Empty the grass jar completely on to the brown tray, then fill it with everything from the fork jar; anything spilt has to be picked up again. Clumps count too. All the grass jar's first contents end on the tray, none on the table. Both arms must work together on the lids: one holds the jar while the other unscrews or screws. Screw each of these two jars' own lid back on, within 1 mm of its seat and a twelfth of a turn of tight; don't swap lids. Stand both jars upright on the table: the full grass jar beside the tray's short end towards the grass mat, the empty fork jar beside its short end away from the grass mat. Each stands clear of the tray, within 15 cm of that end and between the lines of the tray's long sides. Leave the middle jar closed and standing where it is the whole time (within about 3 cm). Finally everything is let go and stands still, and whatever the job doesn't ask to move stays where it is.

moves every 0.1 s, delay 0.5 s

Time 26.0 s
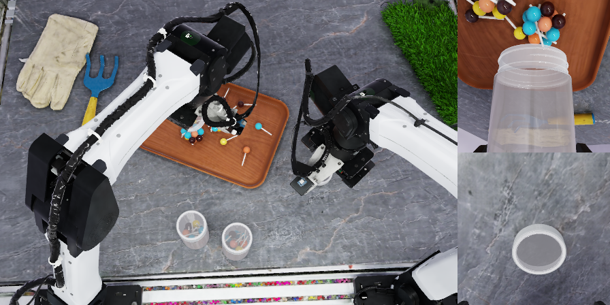C569 R553698319499600499433500574082 L478681342471592527454512412055

hold
hold
hold
hold
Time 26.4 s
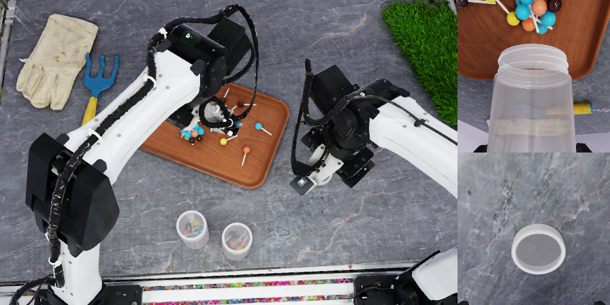C569 R553698319499600499433500574082 L476680342466590528454510412055

L493499496
L485497492500499501490
L472495486501497503490
L464488483504497504490
L458482484506496504490
L456483485507496504490
L456489486507496505490
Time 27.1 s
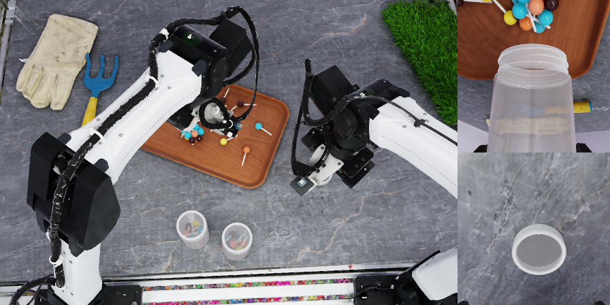C569 R553699319499600499433500574082 L475682341464590526453507412055

L456494485506496506490
L469494491505497504490
L470495492506497504490
L467497490506497505490
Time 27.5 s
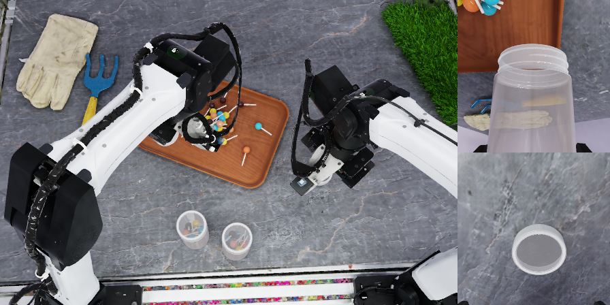C569 R553699319499600499433500574082 L464681334458587524456504410055

L459501484506496506490
L468497490506497504490
L469498492506497504490
L468500491506497505490
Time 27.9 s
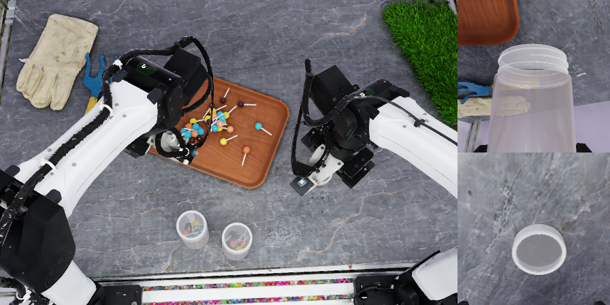C569 R553699319499600499433500574082 L453681328451584524459502409055

L460504485506496507490
L469500490506498505490
L470500491506498505490
L469502491507498506490
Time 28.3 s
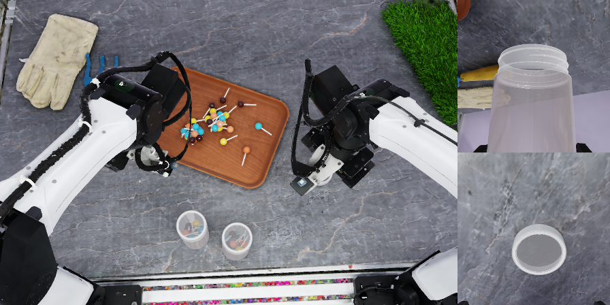C569 R553699319499600499433500574082 L443683323446581523462501407055

L465506487506497507490
L471510490505497506490
L479512497506498504490
L488509501506499503490
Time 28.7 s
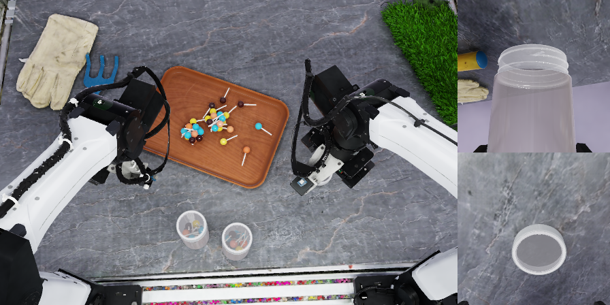C569 R553699319499600499433500574082 L433685318440577521466500406055

L493510503506500502490
L496509505506500501490
L497511504505500500490
L497509503504500500490
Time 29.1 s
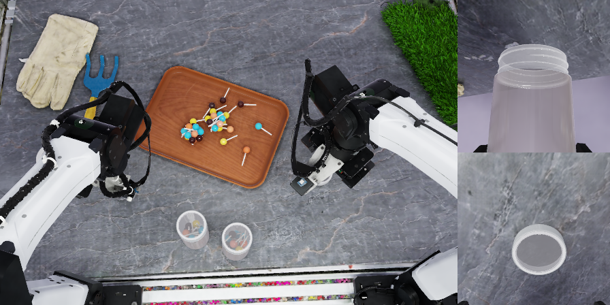C569 R553699319499600499433500574082 L423690312435573519469498405055

L497508503503500501490
L497509502
L496510502
L496509501
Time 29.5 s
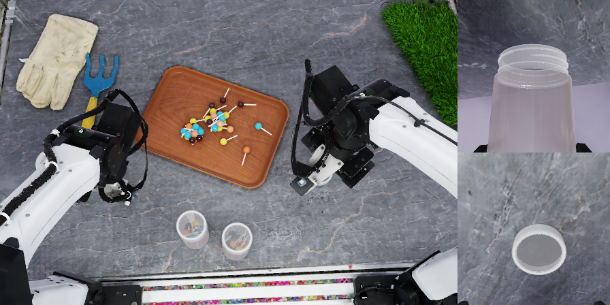C569 R553699319499600499433500574082 L422694312434572521469500405055

L497507501
L497506501
L496504501
L496502501
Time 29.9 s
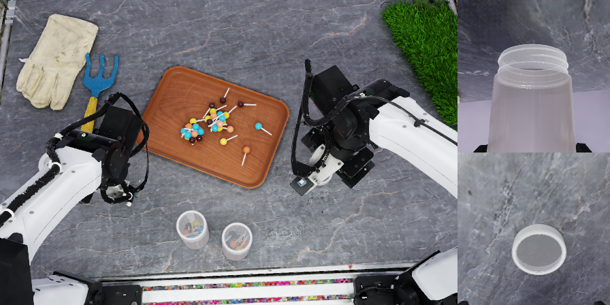C569 R553699319499600499433500574082 L423697312434572522469500405055

L496500500502499501529
L496500500502499501529
L496500499501499501525
L496500499
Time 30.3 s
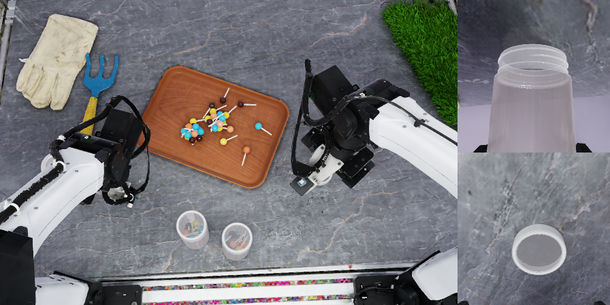C569 R553699319499600499433500574082 L423699313434572522469500405055

L497500499
L498500499
hold
hold
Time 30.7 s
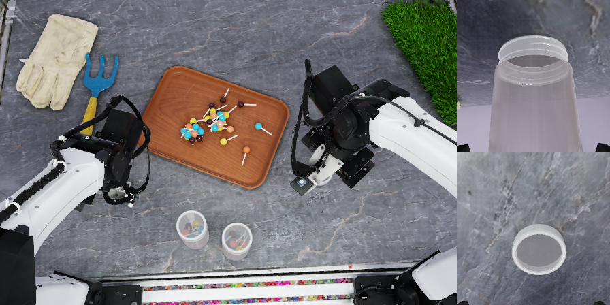C569 R553699319499600499433500574082 L422699313434572523469501405083

hold
hold
R497498500500500503500 L506493498
R494496500500501506500 L513486496
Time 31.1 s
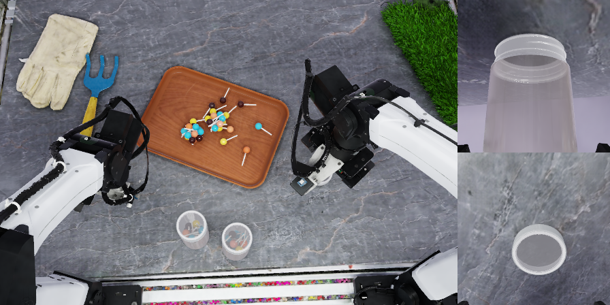C569 R553699319499600499433500574082 L422699313433571522469501405083

R489493499501502512500 L522476493500500498500
R484489499501503516500 L530468492501499496500
R482487500501504518500 L530466489500498495500
R478485501501504521500 L532471482497496490500
R477485501501505523500 L534475477493494485500
R479486500501504521500 L529481477493494485500
R478484502501504521500 L531483475492494482500
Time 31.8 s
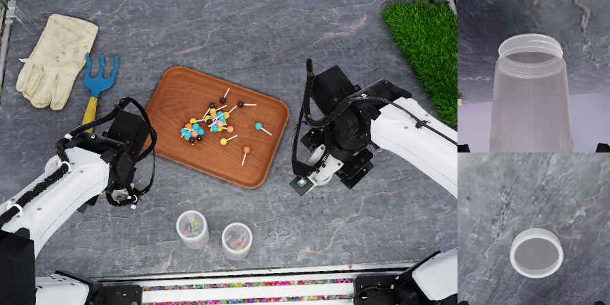C569 R551698318493600499434496575082 L427694313434571524467502406083

R476482503501504522500 L534485472491495481500
R478484503501504521500 L534486474491496482500
R478483503501504521500 L538487473491496481500
R478482503501504522500 L539489470491496481500
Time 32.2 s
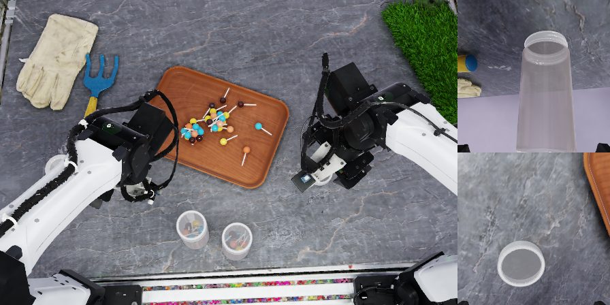C569 R547694318476597501439484578082 L438686311442578524469506405083

R478481504501504522500 L542489468491496480500
R478480505501504522500 L543489467492495480500
R478479505501504522500 L543489467491495481500
R478478505501504523500 L544490466491495481500
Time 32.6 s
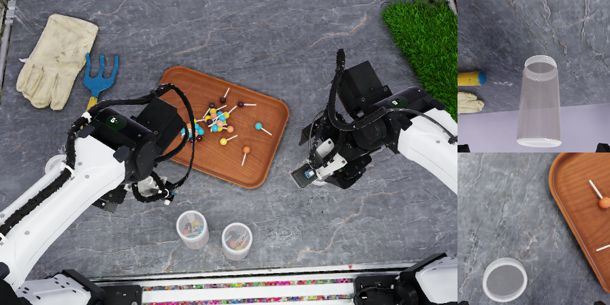C569 R543691318460592502445474579082 L447682307455587519471506404083

R483481504501503519500 L534492472492495485500
R483480505501502519500 L534491472492495485500
R482479505502502520500 L537488472492495484500
R481478505502503521500 L543486469492496482500
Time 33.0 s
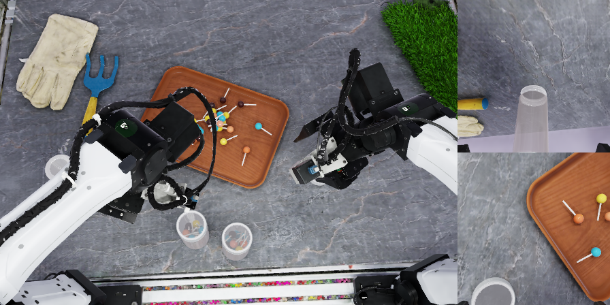C569 R538688318445584504454466582082 L459679300470594514473506404083

R484480504502502517500 L534488475493496485500
R483474505502502521500 L529489477493495487500
R481470506502503525500 L528488480494495487500
R480466505501503530500 L523489484495497489500
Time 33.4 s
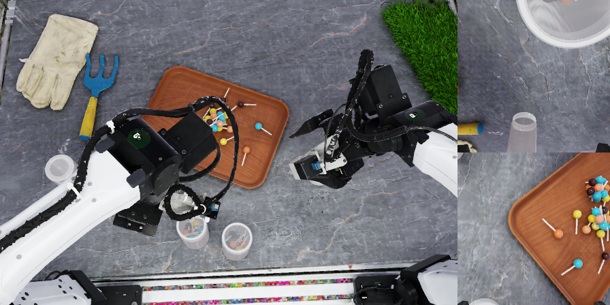C569 R535685318434575506462460583082 L469678294482598509475505403083

R478461506502502532500 L517491488496498491500
R479455509503502533500 L511492492497498493500
R480451510503501534500 L510492494498498494500
R483447511504501534500 L510493495498499494500
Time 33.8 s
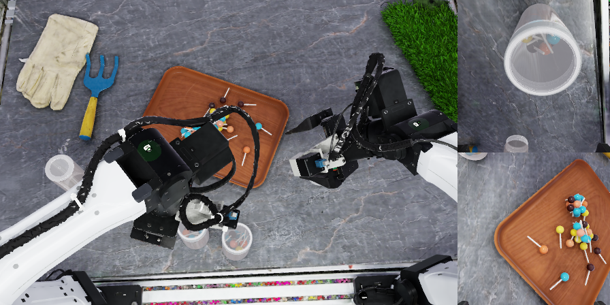C569 R532681318423564508471455585082 L478676288492600505478503403083

R486445511504500532500 L509493495498499495500
R490452509505499526500 L508494496499500495500
R493453507506498522500 L505496497499500497500
R495459505506498519500 L502498498
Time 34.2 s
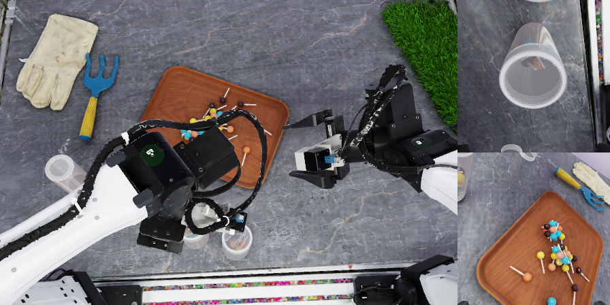C569 R527675318410542511488452587082 L480675287495600503479502402083

R497464503504498517500
R498470503504499515500
R499475503503499512500
R500480502503499509500
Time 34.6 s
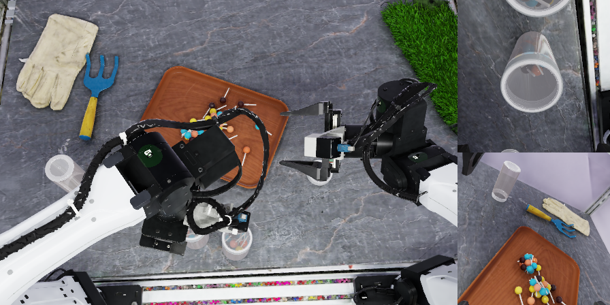C569 R524666320403519513503452588082 L482673286500600502480502402083

R500481502503499508500
R501483501503499508500
R501484501502499508500
R501487501502499507500
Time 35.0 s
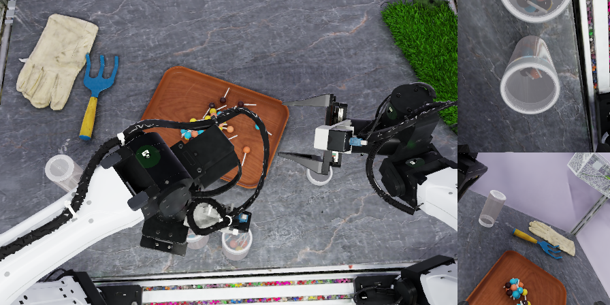C569 R523659321401506513509452587082 L482673285501600502480502402083

R501488501503499506500
R501491501503499504500
R501493501503500503500
R501494502503500502500
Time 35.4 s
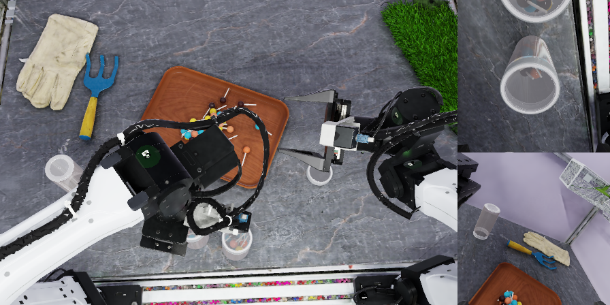C569 R523655321401500513511453587082 L482673285501600502480502402083

R501496502
R501497502
R500498501
hold
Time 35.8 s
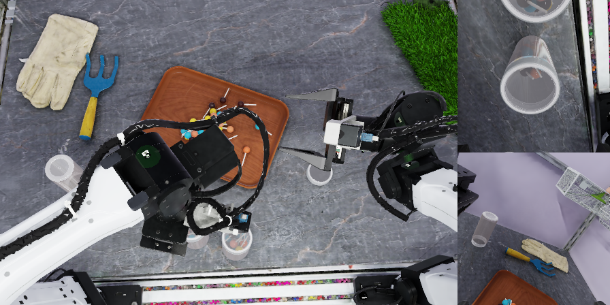C569 R523654321401496512512453587082 L482673285501600502480502402083

hold
hold
hold
hold
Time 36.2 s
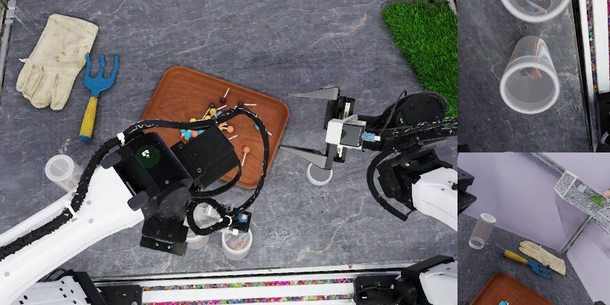C569 R523653321401495512513451586082 L482673285501600502480502402083

L503505500
L505510500
L510523501
L514534501
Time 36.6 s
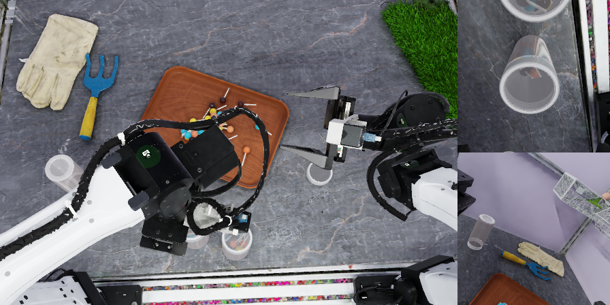C569 R523652321401494512513451586082 L482673285500600502480502402083

L513540501
L512539503
L509529504502498497500
L507521504502498497500
L506512504502499497500
L504508503
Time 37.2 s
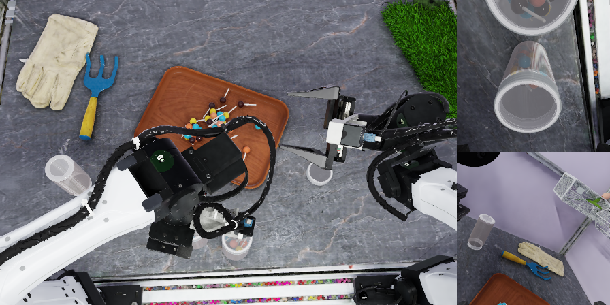C569 R523652321401494512513451586082 L484681284498600500478500402083

L502507501
L500507500
L499507499
L499505499
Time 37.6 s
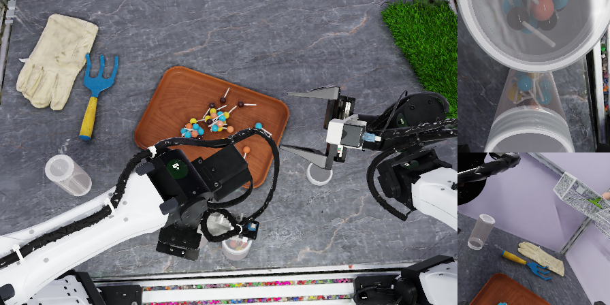C569 R523653321401495512513451586082 L486687285499600501479501402083

L500502500500499500460
L501501500500499500460
L500500500500499500460
L500500500500500500460
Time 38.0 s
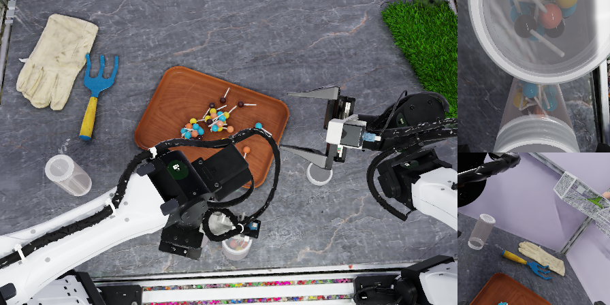C569 R523653321401495512513451586082 L487688286500600502479502402083

L500500500500500500460
L500500500500500500460
L498493503
L496485506501499498490
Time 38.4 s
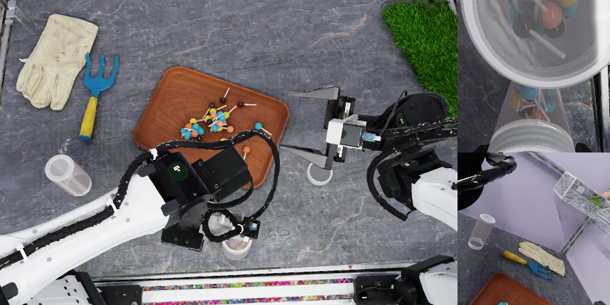C569 R523653321401495512513451586082 L487689286500600502480502402055

L489470518504498493490
L483455529507497488490
L488444534510497481490
L496442531511499477490
L512447525509502475490
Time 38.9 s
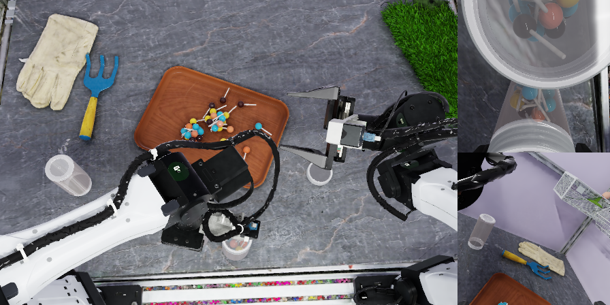C569 R523653321401495512513451586082 L486689286500600502480502402055

L523451522507503474490
L529450524507503472490
L532446529508503469490
L528442533509502468490
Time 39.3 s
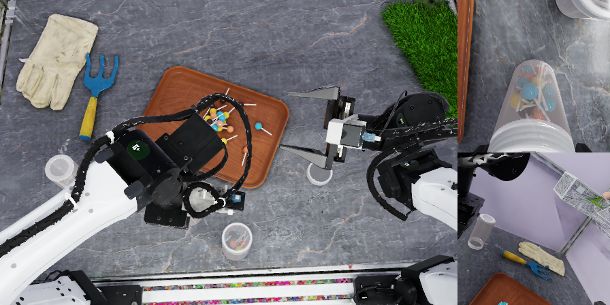C569 R523653321401495512513451586082 L481676297513598512490514401055

L526440536511502468490
L529439533511503468490
L532439530510504468490
L531446522509505472490
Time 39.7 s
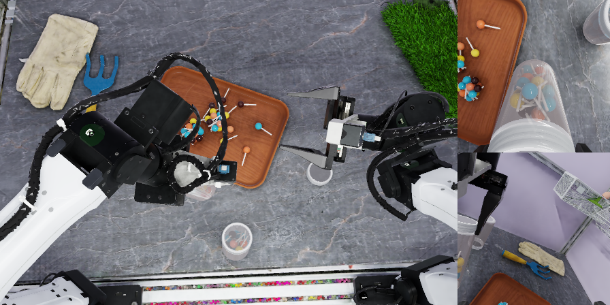C569 R523653321401495512513451586082 L485665304533593518496520402055

L528452516508505476490
L520463509507504482490
L514470506506503487490
L510475505505503490490
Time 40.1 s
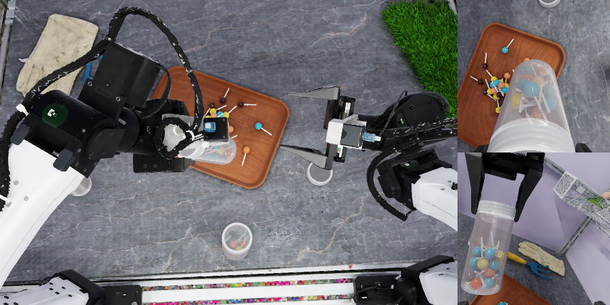C569 R523653321401495512513451586082 L490652314554580526505527404055

L507477504505502491490
L507478505505502492490
L506479505506502493490
L505481504505502494490
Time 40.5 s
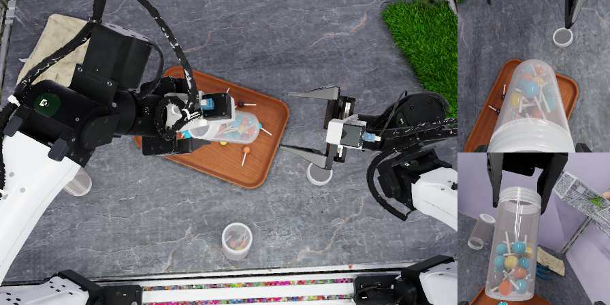C569 R523653321401495512513451586082 L495645317565571526507529405055

L504487502504501496490
L502493501502501498490
L500498500
hold
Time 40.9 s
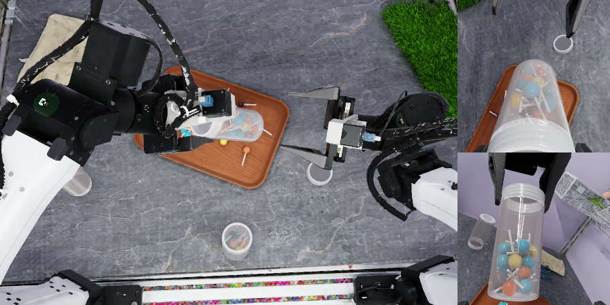C569 R523653321401495512513451586082 L495643318568568527507530405055

hold
hold
R493499501
R486498502
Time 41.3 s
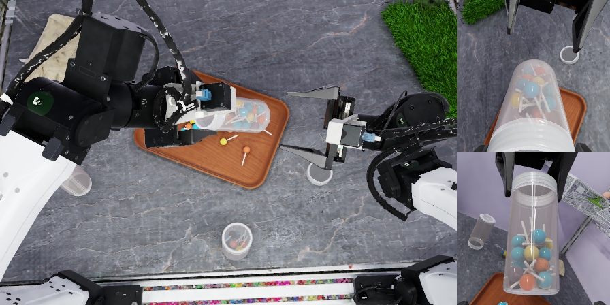C569 R523653321401495512513451586082 L497640318571565528507533406055

R473497504
R462494506
R470495507
R473496510500504500500
R474497512500505500500
R474497511500504500500
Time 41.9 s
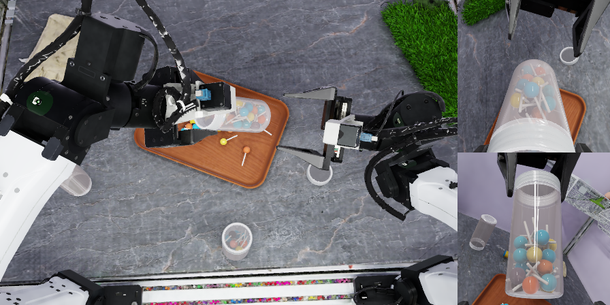C569 R520653321401495510511451587082 L497640319571565528507532406055

R479498508500504500500
R490498508500504500500
R495497506500503500500
R497497505
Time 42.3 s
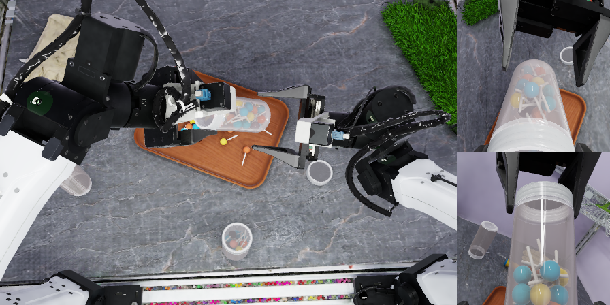C569 R509652321401495509510451587082 L497640319571564528507533406055

R498497503
R498498503501502501460
R498498502501502501460
R498498502501501501460
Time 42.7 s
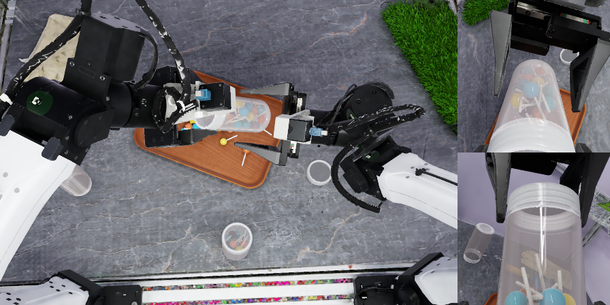C569 R505652323401496511511451587082 L497640319571564528507533406055

R498498500500500500460
R499498500500500500460
R499498500500500500460
R500500501 L501500500488489495490
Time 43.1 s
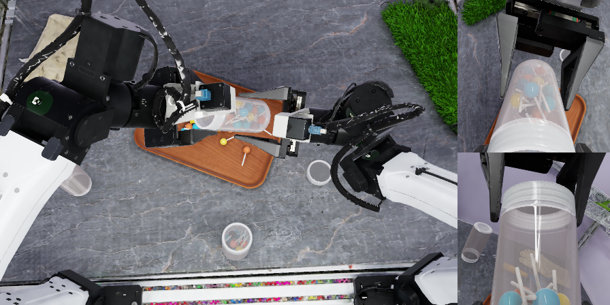C569 R505652323401496512513451586054 L496640318571565527507532406055

R501501501 L501500500476478491490
R503501501 L501500501459463485490
R504501504503502501490 L502499502446450480490
R505498506508504501490 L502497504436440475490
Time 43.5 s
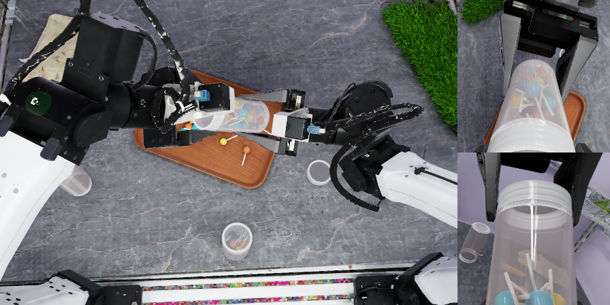C569 R504652323401495512513451586054 L496640318571565528507533406055

R505496508513505501490 L501496506427432472490
R505495508513505501490 L500497506421427471490
R505496506513505501490 L500498504417423469490
R505495508516506501490 L499497505419424470490
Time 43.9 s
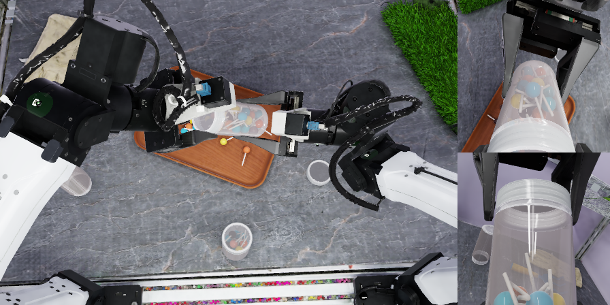C569 R504653322400498508508462592054 L496641317570567526521517404056

R506494510519507501490 L498495506419424470490
R506494510520507501490 L495494504421426471490
R506494510520507501490 L493493502424431472490
R504496504514503501490 L490492497438445477490
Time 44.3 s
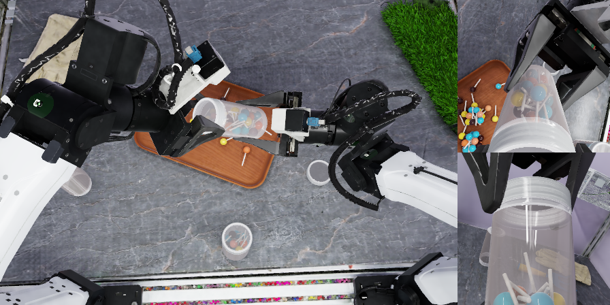C569 R504654321400498507507467594054 L497640317569568526549484414056

R504496504516504501490 L486489496445452480490
R504496504516504501490 L475486487454460485490
R503498502509502500490 L464487476468473492490
R500502497497497499490 L472497474482488499490
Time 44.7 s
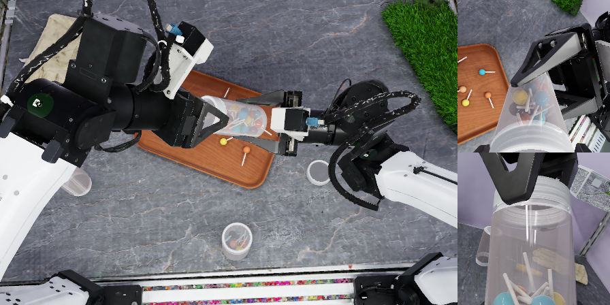C569 R504653322400498509509464593054 L497639319569567528569454444056

R498505494491495499490 L475511468489498506490
R498506494490495499490 L476522467492504511490
R498506495490496499490 L471529465494506514490
R498505496490496499490 L474541469494508517490
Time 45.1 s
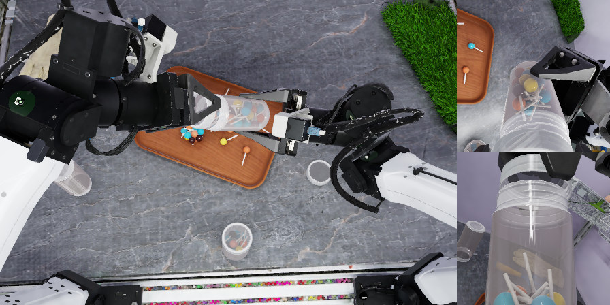C569 R505651325401493515517445582054 L490634319568566531571430492055

R499504497492497499490 L479552474494510520490
R499502498495498499490 L484558481493510521490
L488561487494510521490
R500497501 L491560489495510520490
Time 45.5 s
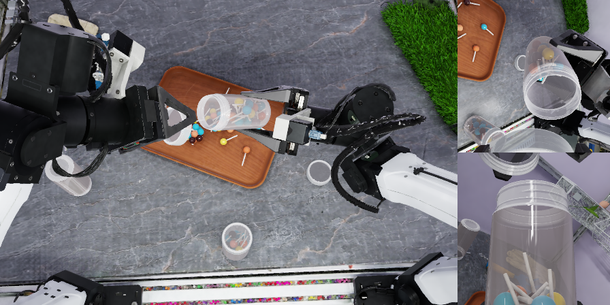C569 R505651324401493514515446582054 L483634310565570528574433496055

R500495501 L492559491496510519490
R500495501 L494545496498508515490
R500495501 L493544497499508515490
R500496501 L492547496499509516490
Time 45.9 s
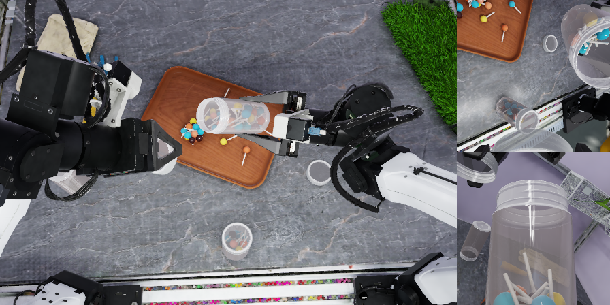C569 R505654323401496512512452587054 L479646304556581521583445491055

R500496501 L490556492498510518490
R500497501 L490544494497507515490
L488543493498507516490
L486544492499509517490
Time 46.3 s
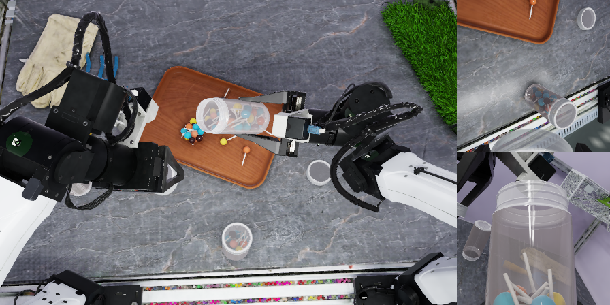C569 R505653323401496512512453587054 L478659301546588514589457485055

L483551487497510519490
L481553486497510520490
L481553488497511521490
L482553488497511520490
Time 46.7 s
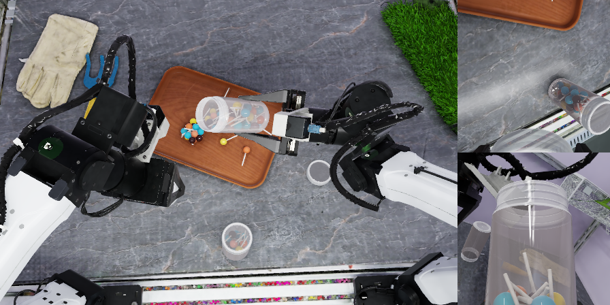C569 R505653324401496512512452587054 L477670299535593510592467478055

L482554489497510520490
L482552490498509519490
L484547491498508518490
L486536493499506514490
